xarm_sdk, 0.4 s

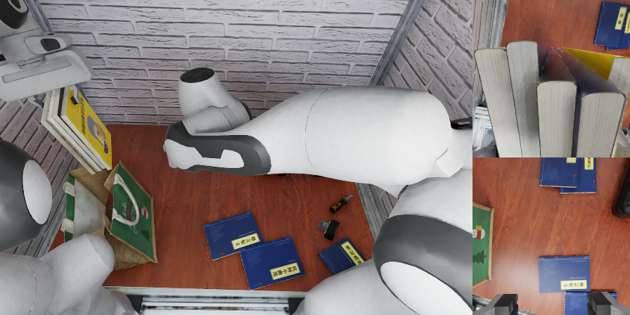R 335 28 304, -2 -2 -100, 32 -95 1, 53. L 381 374 471, -27 -22 -94, 31 -94 14, 57. Camera -115 -40 891, 63 -1 -78, 1 -100 3
right.set_servo_cartesian([335.1, 28.3, 304.3, 179.3, 1.7, 18.6])
right.set_gripper_position(582)
left.set_servo_cartesian([380.6, 373.9, 470.9, 171.8, 18.7, 15.6])
left.set_gripper_position(620)

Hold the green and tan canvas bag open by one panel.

right.set_servo_cartesian([283.2, 149.4, 303.9, 180.2, 1.8, 15.6])
right.set_gripper_position(606)
left.set_servo_cartesian([391.4, 437.3, 482.1, 180.0, 19.3, 17.3])
left.set_gripper_position(171)
